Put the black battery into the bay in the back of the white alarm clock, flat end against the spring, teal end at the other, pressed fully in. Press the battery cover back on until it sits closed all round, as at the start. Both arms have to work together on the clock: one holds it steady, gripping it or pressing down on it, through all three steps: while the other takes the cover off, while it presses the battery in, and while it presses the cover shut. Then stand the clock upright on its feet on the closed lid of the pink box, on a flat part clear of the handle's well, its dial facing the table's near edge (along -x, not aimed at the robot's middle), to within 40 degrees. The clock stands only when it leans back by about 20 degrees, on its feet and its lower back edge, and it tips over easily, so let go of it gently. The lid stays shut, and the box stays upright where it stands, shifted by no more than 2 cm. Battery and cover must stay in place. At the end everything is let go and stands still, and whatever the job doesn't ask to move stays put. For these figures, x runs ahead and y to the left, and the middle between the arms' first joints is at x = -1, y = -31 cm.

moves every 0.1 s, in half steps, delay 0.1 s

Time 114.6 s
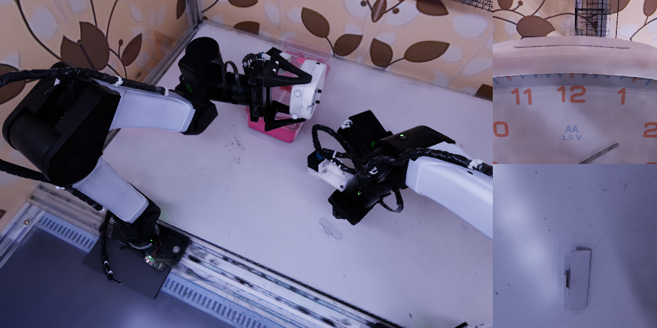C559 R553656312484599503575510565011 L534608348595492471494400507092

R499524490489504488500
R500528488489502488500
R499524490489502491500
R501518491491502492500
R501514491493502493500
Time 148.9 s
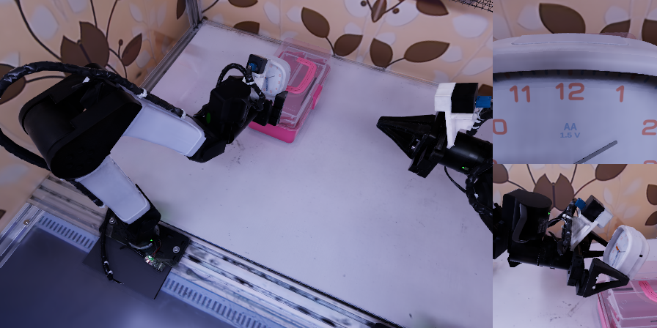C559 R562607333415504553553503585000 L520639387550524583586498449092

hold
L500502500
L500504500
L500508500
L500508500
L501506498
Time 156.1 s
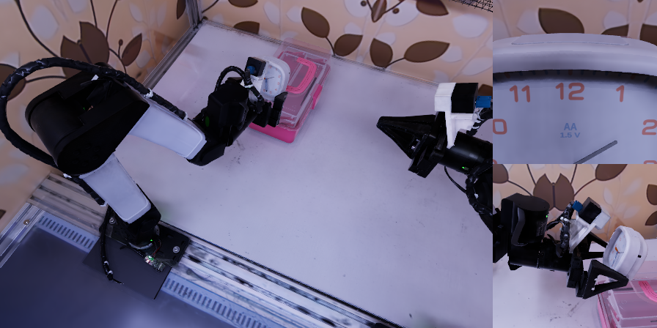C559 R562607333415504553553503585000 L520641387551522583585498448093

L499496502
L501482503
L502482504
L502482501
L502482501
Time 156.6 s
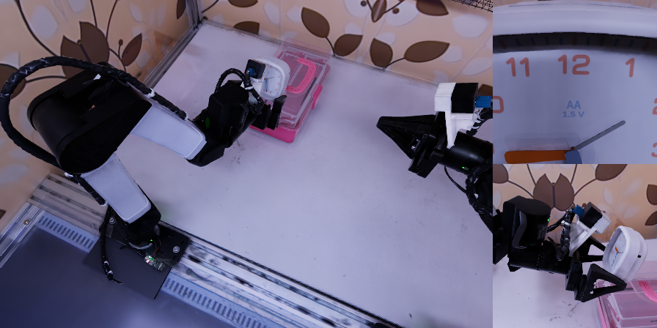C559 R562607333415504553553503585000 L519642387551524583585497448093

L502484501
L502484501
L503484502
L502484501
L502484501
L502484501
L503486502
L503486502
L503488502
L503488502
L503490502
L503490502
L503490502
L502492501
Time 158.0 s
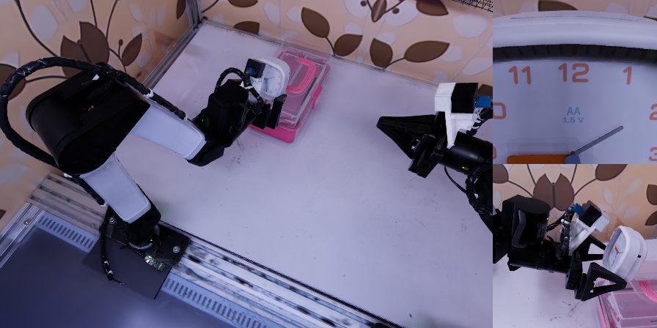C559 R562607333415504553553503585000 L519641387551523583585497448093

L502494501
L502494501
L502494501
L502496501
L502496501
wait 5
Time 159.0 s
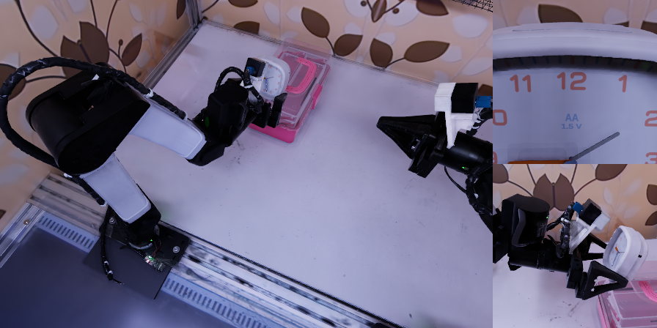C559 R562607333415504553553503585000 L520640387551522583585497448093

hold
R500500500500500500540 L496500495
R500500500500500500540 L494500491
R500500500500500500540 L492500487
R500500500500500500540 L488508485
R500500500500500500540 L486512481
R498500499500500500527 L484514480
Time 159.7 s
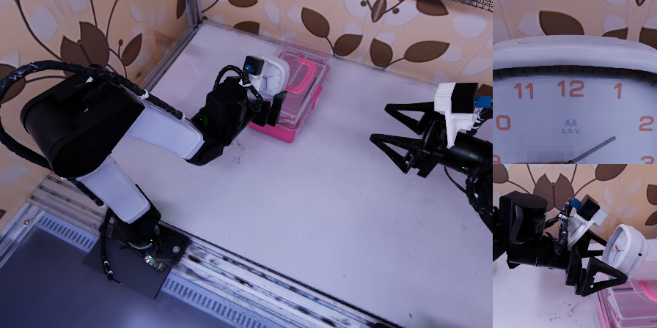C559 R562607333415504553553503585081 L519639386551520583585496448093

R500500500500500500511 L485512479
L485510479
L486510477
L486510477
L488512478
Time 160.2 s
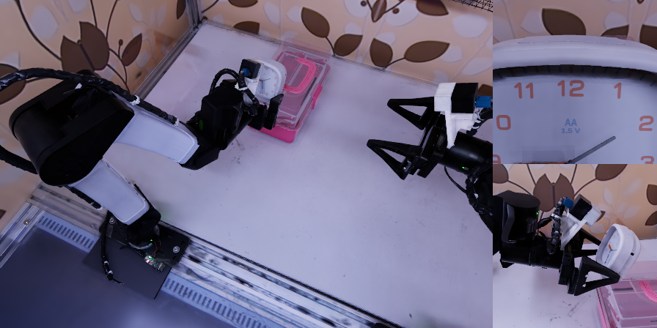C559 R562607333415504553553503585092 L517638383551520583586497448093

L487512480
L480510468
L473506456
L471504450
L471506457
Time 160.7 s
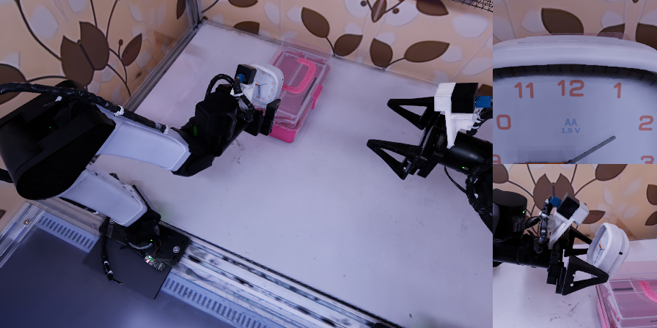C559 R562607333415504553553503585092 L514636378552519583585497447093

L472514465495496504500
L479522477494496506500
L483524479494496506500
L484524480494498506500
L484522477494498506500
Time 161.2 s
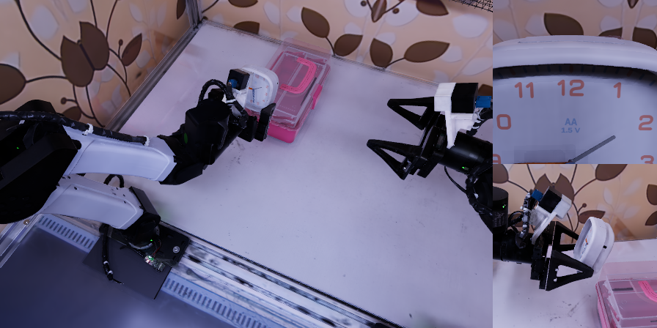C559 R562607333415504553553503585092 L511635373551519584585498448093

L483518479495498504500
L483518479
L483522479495498504500
L486524484495498504500
L490524489495498504500
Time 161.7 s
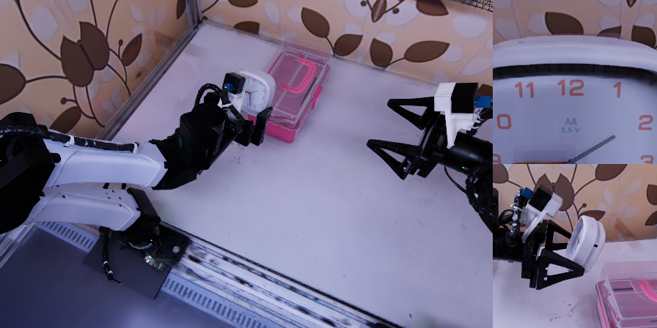C559 R562607333415504553553503585092 L510634370551519584585498448093

L493524493495498504500
L493522493495498504500
L493522493
L494520494
L496516495
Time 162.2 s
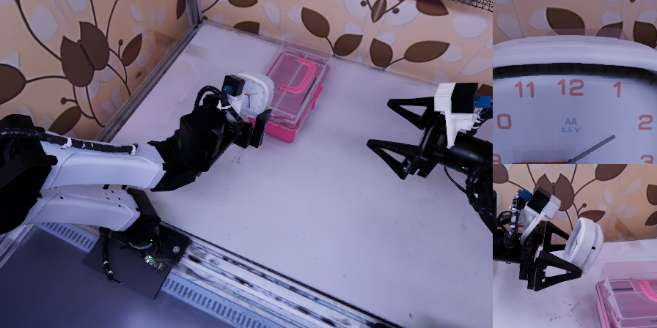C559 R562607333415504553553503585092 L509636370551521584586498449093

L497510498
L498504499
hold
hold
hold
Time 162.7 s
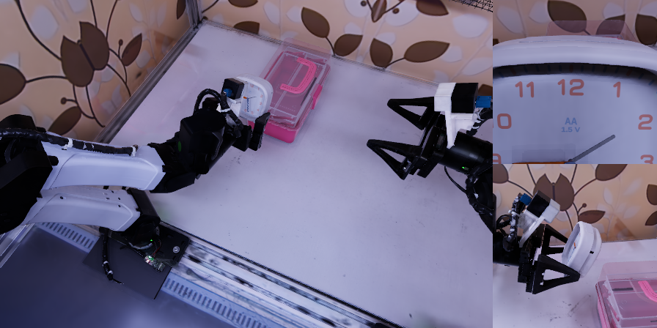C559 R562607333415504553553503585092 L508637369550522584586498449093

L502500501
L502498504
L506498509
L508496513501502498500
L512494518
L517482521504502493500
L521474526508502491500
L525466531509502489500
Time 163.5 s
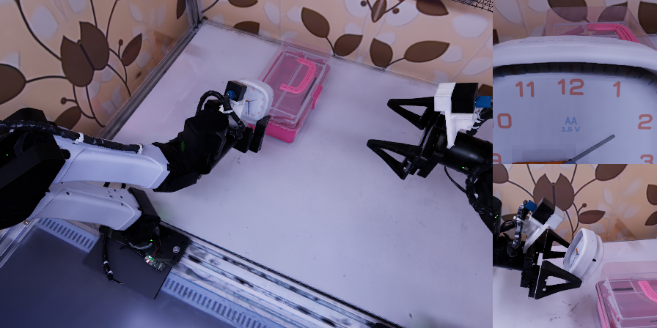C559 R562607333415504553553503585092 L509641370549526583586500449093

L529458533510502488500
L530452534512504489500
L530454534512504489500
L528458535512504489500
L528462535511504490500
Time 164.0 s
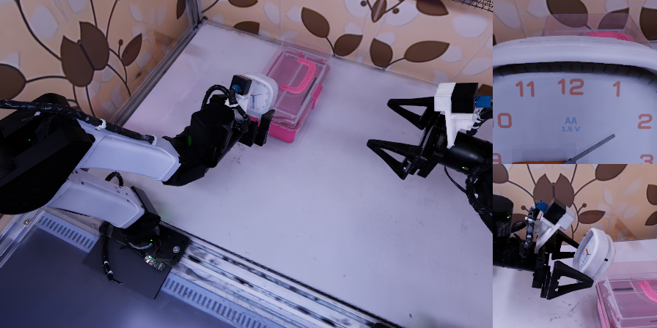C559 R562607333415504553553503585092 L512640375549524584586499450093

L529462533511504490500
L529462533511504490500
L529464533511504490500
L528466535511504490500
L526468534513504492500
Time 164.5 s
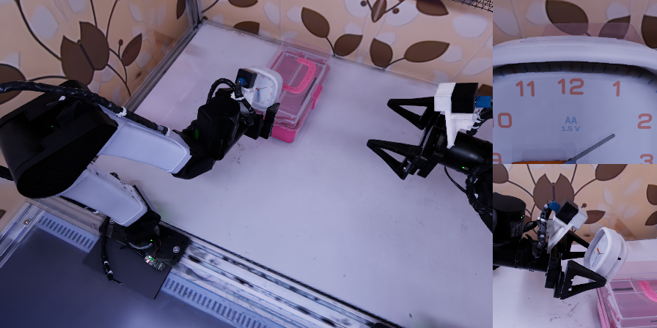C559 R562607333415504553553503585092 L515640380549522584587498450093

L523466527513504492500
L521466526511504490500
L520468525510504492500
L518472524509502494500
L518474524509502494500
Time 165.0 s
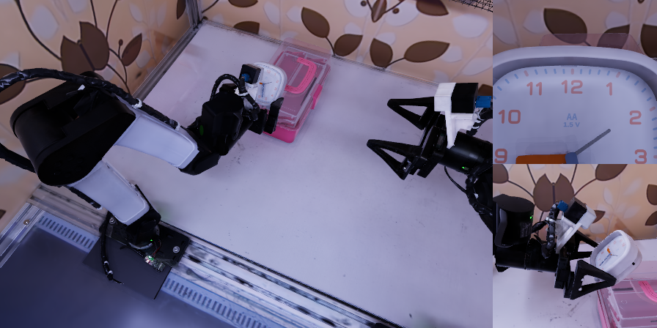C559 R562607333415504553553503585092 L517639382550519585586497450093

L518476524508502495500
L518478524508502495500
L515480524507502497500
L513482520507504497500
L511482519507504497500
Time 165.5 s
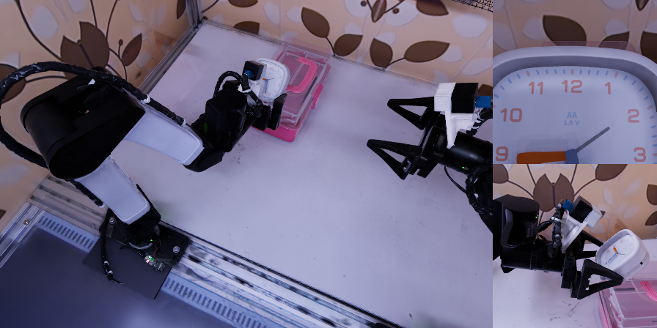C559 R562607333415504553553503585092 L519638385550517585586497450093

L510482514507504497500
L510482514507504497500
L511482512507504497500
L511482512507502497500
L508482510505502496500
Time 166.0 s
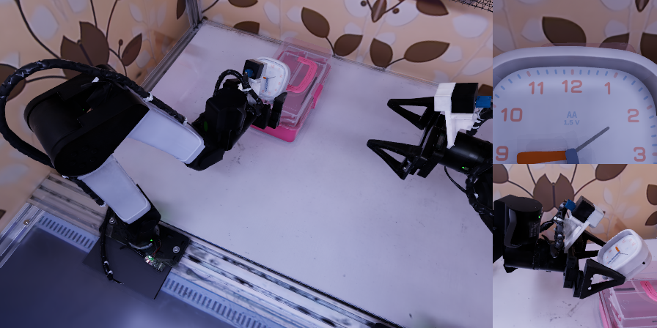C559 R562607333415504553553503585092 L519638386550517585586498449093

L506484506
L502488504
L502492501
hold
hold
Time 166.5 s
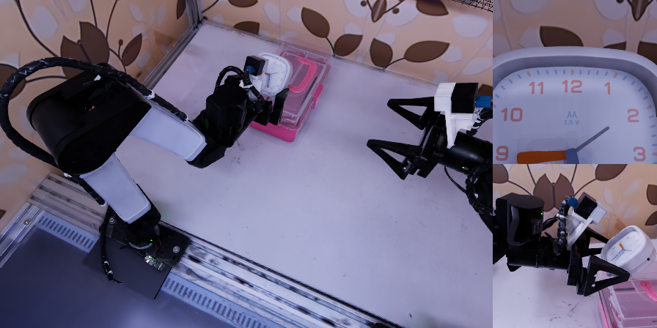C559 R562607333415504553553503585092 L520636387551514585586497448093

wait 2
L500500500500500500495
L500500500500500500495
L500500500500500500495
L500500500500500500508
hold
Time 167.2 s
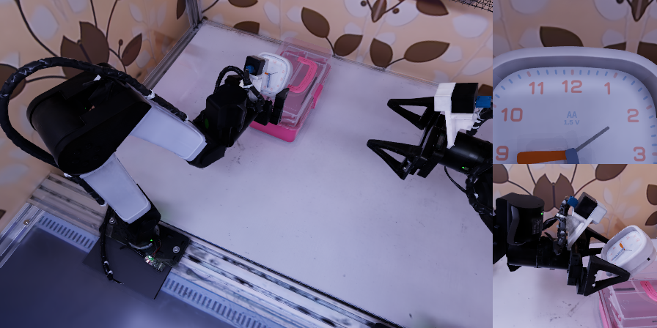C559 R562607333415504553553503585092 L520636387551514585586497448093

hold
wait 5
L501500506506500499500
L502500511510500495500
L505502515514500493500
L504502517518500490500
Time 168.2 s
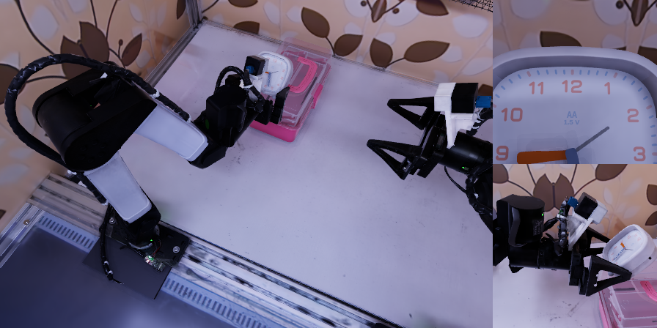C559 R562607333415504553553503585092 L521637388551511585586497449093

L502496511515500491500
L499492504512500493500
L498492499508500495500
L497500498
L497512498
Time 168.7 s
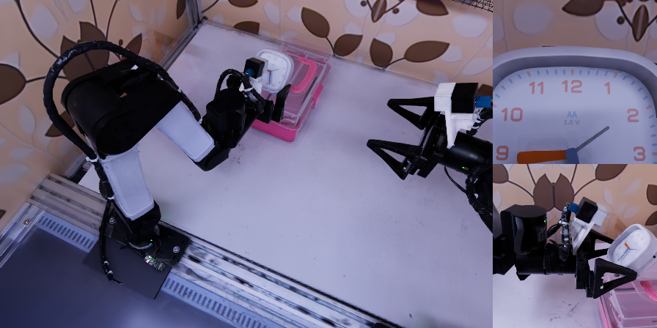C559 R562607333415504553553503585092 L521635390552503586586497449093

L497520498
L497522498
L495522497
L495520497
L495518497
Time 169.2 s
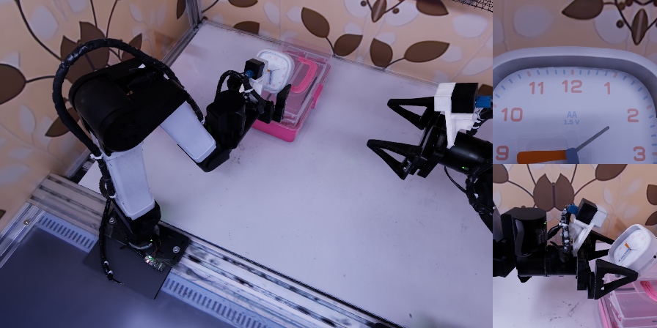C559 R562607333415504553553503585092 L522636390552502586586497448093

L496518495
L495518497
L495520497
L495518497
L494516494
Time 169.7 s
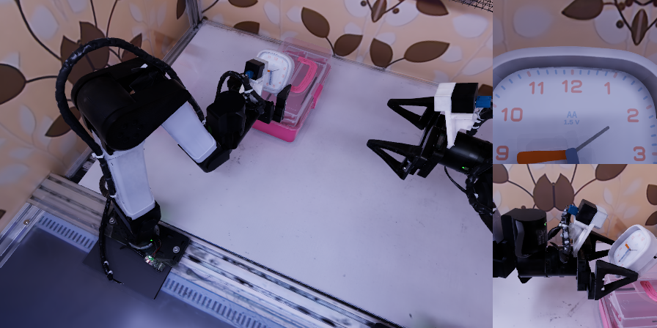C559 R562607333415504553553503585092 L522637390552502586586497448093

L495512497
L497506498
L498504499
L498504499
L498504499
L500504500
L500504500
L500504500
L500504500
L500504500
L500504500
L500504500
L500504500
L500504500
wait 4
L500506500
L500510500
L498510499
L498510496
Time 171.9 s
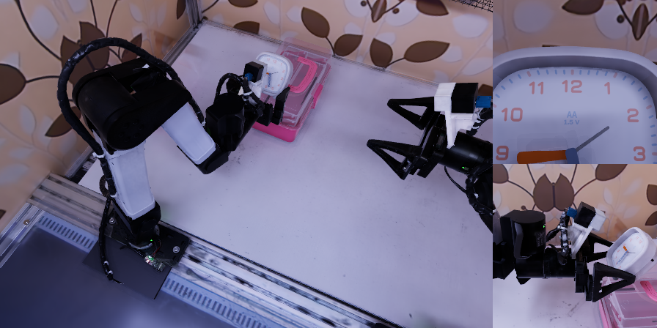C559 R562607333415504553553503585092 L521638389552502586586497448093

L496510495
L496510495
L495510492
L495510492
L497510491
